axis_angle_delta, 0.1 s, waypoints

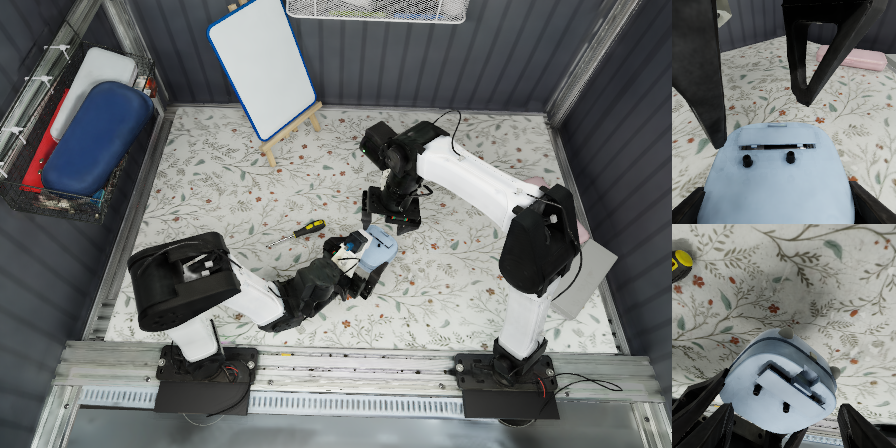R 263 -50 140, -10 15 -98, -4 -99 -15, 66. L 220 -17 103, 72 -64 -27, -67 -75 -2, 88. Camera -169 45 885, 51 0 -86, 3 -100 1

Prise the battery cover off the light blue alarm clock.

right position: 0.1 -0.5 0.1; rotation: -0.24 -0.05 -0.97 20.6; gripper: 6.7
left position: 0.0 0.1 -0.1; rotation: 0.23 0.29 0.93 0.4; gripper: 4.7
